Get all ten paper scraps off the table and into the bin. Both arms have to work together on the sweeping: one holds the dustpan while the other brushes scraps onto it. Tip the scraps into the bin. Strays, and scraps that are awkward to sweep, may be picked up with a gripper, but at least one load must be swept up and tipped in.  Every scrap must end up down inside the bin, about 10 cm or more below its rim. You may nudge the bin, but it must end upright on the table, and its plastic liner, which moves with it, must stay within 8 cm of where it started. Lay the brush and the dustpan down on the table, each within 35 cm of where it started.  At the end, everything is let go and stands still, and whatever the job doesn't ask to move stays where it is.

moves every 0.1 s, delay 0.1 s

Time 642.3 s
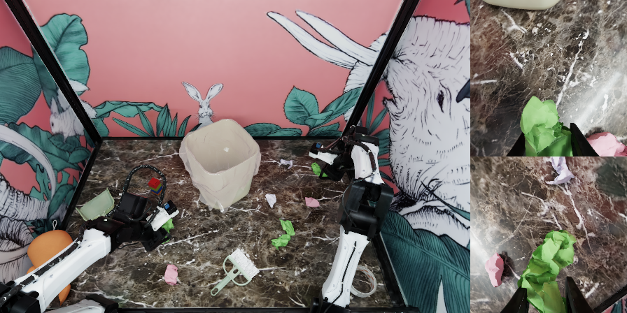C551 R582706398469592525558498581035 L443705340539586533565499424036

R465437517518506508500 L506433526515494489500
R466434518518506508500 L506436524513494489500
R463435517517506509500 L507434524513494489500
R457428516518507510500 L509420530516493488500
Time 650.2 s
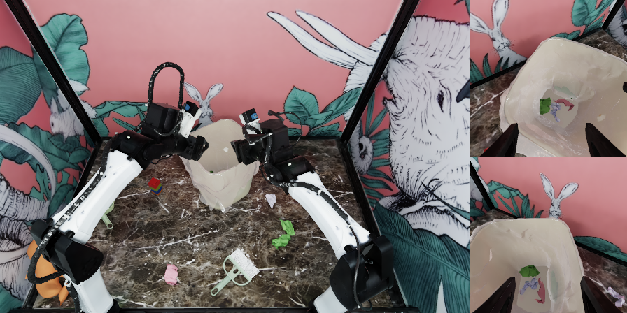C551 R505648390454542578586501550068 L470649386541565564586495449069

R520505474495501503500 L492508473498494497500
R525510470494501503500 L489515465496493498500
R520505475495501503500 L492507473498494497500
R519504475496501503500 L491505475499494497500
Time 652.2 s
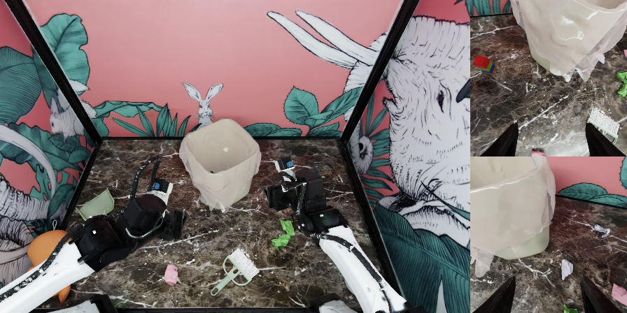C551 R530676365464555575592508538068 L456671337528569566595488472069

R508520507503506500500 L489535483498489505500
R508528508502506500500 L489543477497490506500
R507524507501505500500 L489534484497490505500
R506525508502505500500 L487535484497489506500
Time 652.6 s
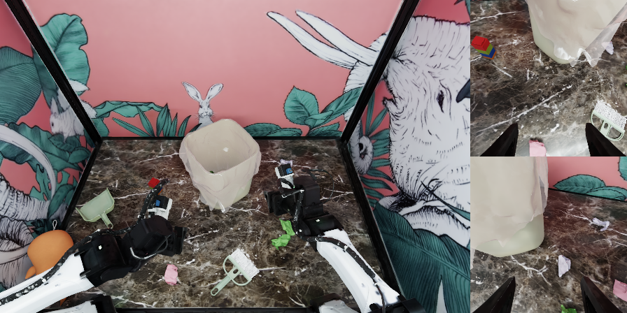C551 R532685366467557576593507535068 L455681329524571566597489478069

R506525509503506499500 L486537482497489507500
R506531510502507499500 L486545476497490508500
R505525508502506499500 L484538482497490508500
R504523509502506499500 L482537483498489508500
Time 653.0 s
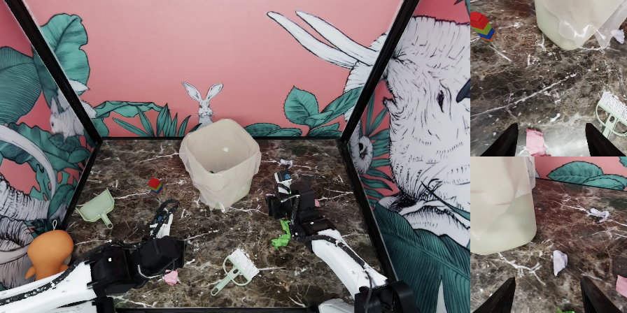C551 R534694367472558576595505531068 L455689323520573565598489482069

R503523509503505499500 L482537482498488509500
R502528509503505499500 L482544477498490511500
R503525506502505499500 L481538482498490511500
R502519506503504500500 L479532486499490510500
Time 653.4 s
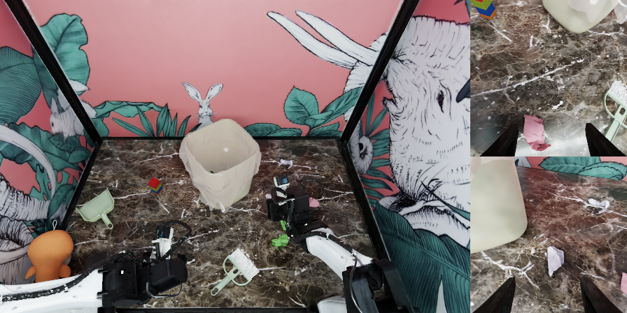C551 R535705369478561576596502527068 L454700315514576563599491489069

R502512506504504500500 L479526488500490509500
R502514505503504500500 L479526488501492510500
R502514502502504500500 L479525489501493511500
R501512502502503501500 L479521493501494511500
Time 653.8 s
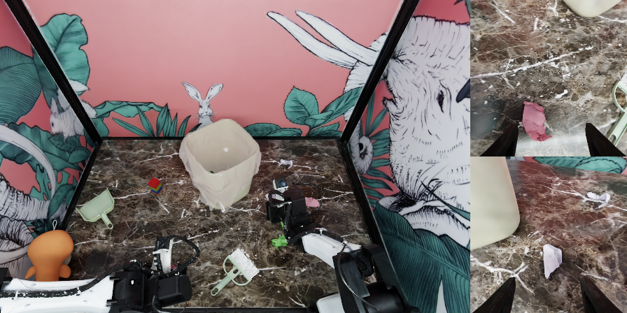C551 R536709371480560578597500524068 L454705311511577562599491494069

R501509501502503501500 L479517495502494511500
R501508501502502501500 L479516496502495511500
R501508500 L479516496502496511500
R501509499501502500500 L478516497502497512500
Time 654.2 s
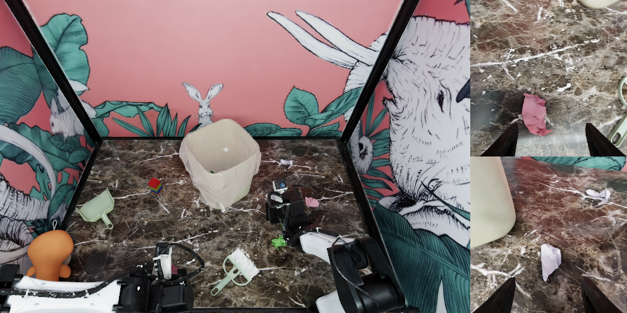C551 R536712372482559579597500523068 L453709308508578562600491498069

R502510499 L478515497503497512500
R501508498 L479513498503497512500
R501506498 L479511500503498512500
R501504497 L479508502503498512500
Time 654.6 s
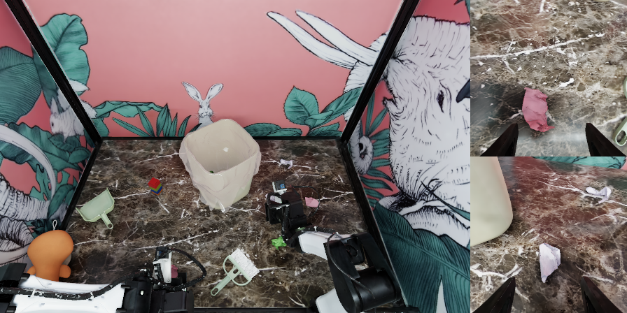C551 R536713372483559579598499522068 L453711307507579561600491500069

R500504497 L479507503503499512500
R501504497 L479507503503499512500
R501505496 L479507503503499513500
R500504497 L482506503503500511500
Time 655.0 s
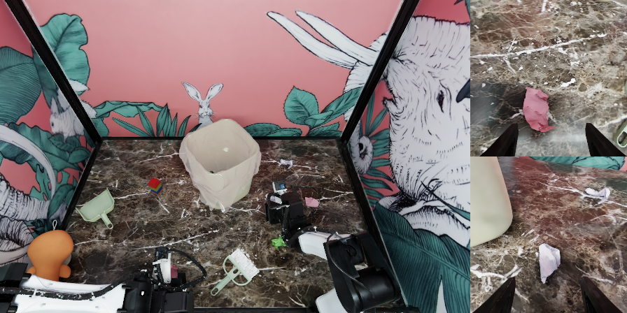C551 R536714372483559579598499522068 L451711307505578562600493501069

R500502498 L487504502502500508500
L492501501501500504500
L497500500
hold
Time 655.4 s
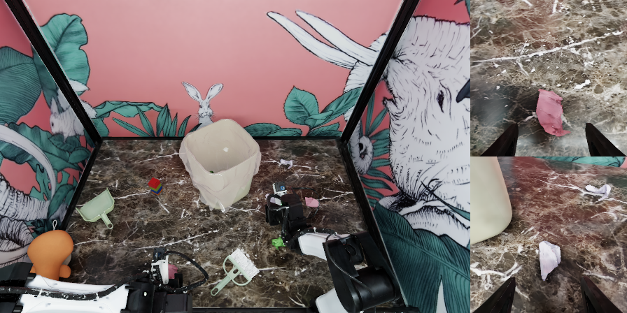C551 R536714372483559579598499521068 L448712307499577563600500501069

hold
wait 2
R499505505 L501506502
R499510510 L501511504
R498518518 L501521507
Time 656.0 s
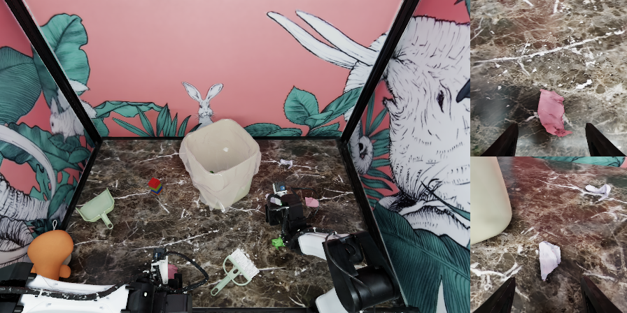C551 R536716372483559579598499521068 L448713307499577563600501501069

R497519526 L502527510
R494512532504500501500 L505527511
R494505534506500502500 L508524511500502497500
R495499529506500502500 L512517508500502495500
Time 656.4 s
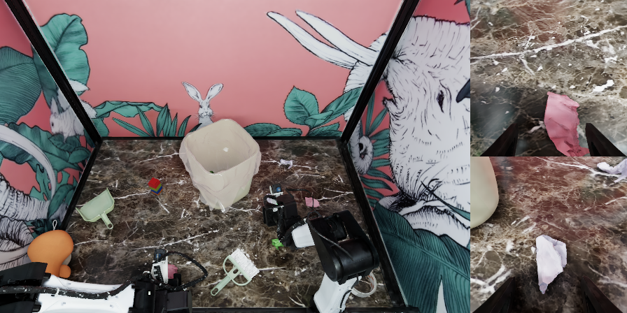C551 R535725376484562577598499521068 L445722310495577563600505502069

R498502521504500501500 L512512507500502495500
R500503512501500500494 L511508504500502496494
R502505507500500500494 L509506503500502496494
R503505504499500500489 L507504502500501497489
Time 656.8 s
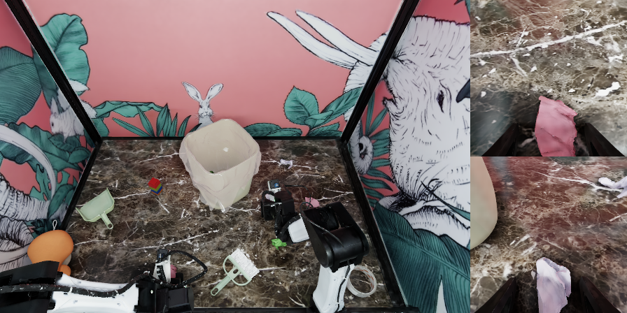C551 R534725382483558580598500521064 L446726311497577564600503501065

R503505503499500499489 L504503501499501498489
R503505502498500499489 L503503500499501499489
R503505502498500499489 L501502500499501500489
R503505502498500499489 L501502500499501500489
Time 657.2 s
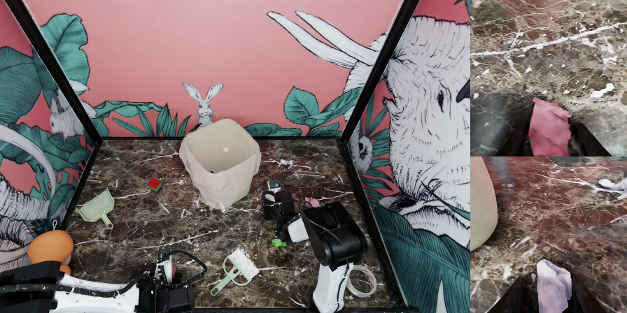C551 R533725382483557580598500521048 L447726312499577564600501501050

R503505502498500499489 L500502500499501500489
R504505501498500499489 L500502500498500500489
R503505500497500499489 L499502499498500500489
R502505498497499499489 L499502498498500501489
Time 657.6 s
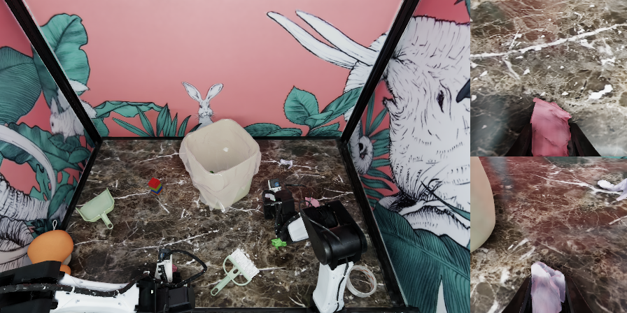C551 R534725383483557581598500521031 L448726312499576565600501501038

R500504498497499499489 L500502497498500501494
R500504497498499499489 L500502498498500501494
R501504497498500499489 L500502498498500500494
R501504497498500499494 L501502498499500500504
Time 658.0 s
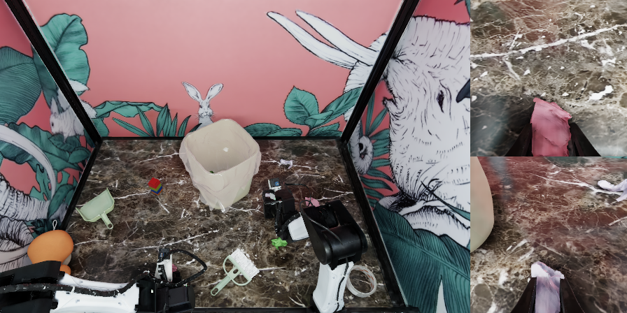C551 R534725383483557580598500521022 L448726312499576565600501501038

R501504496498500500494 L500502498
R503496488498500500494 L500490492
R504488480498500500504 L500478487
R507472469 L503457493501502499500
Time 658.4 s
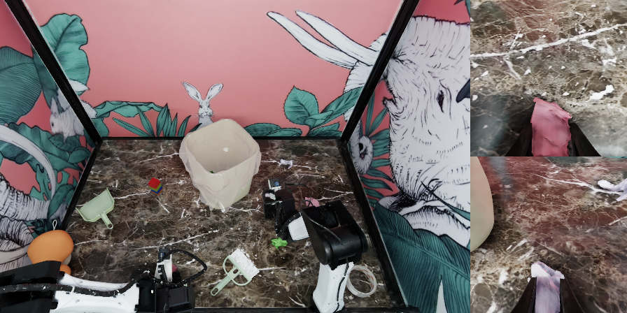C551 R534725382483558580598500521022 L447726311498577564600502500038

R508455465501499501500 L507438503504502496500
R506436476505498503500 L507431521508504494500
R504428486507496504500 L505432535510506496500
R502431491504495504500 L503435544513509499500
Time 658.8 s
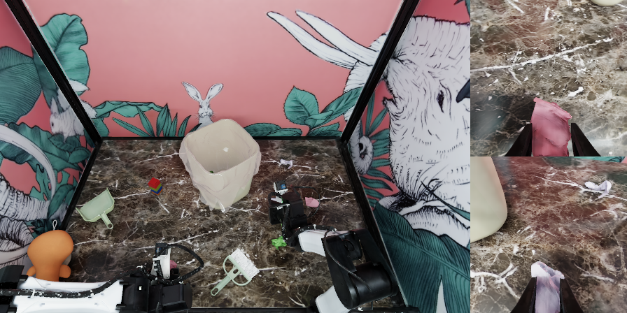C551 R538713372483560578598500521022 L450710312505576565600495497038

R500432494503494504500 L509434546514512499500
R497428497503493505500 L516431546514515498500
R496426497503493505500 L521428547514515495500
R492426498503493505500 L525425548514516494500
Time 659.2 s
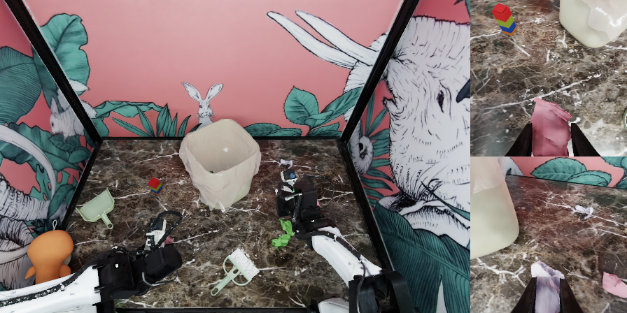C551 R540693371479558579597502524022 L448694326508571570600497492038

R490426499503493504500 L527423549515517493500
R491447498503494503500 L525441535512514493500
R489446501503495503500 L526441536512513493500
R486443503503496503500 L526438539512513493500
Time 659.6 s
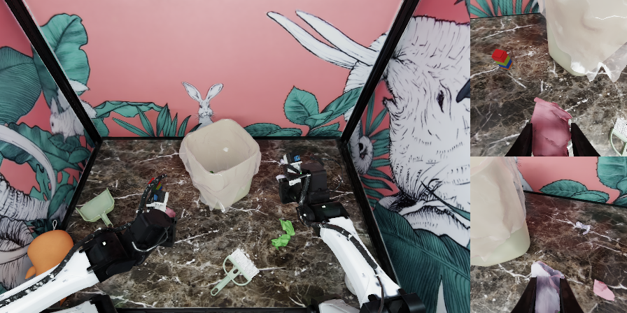C551 R538675371474559576596505529022 L452679339518566573598497479038

R478429512504496503500 L529427551513513492500
R480443511506496503500 L524437540513510492500
R476450511503497503500 L526438539512511492500
R471459515 L527440544511512494500
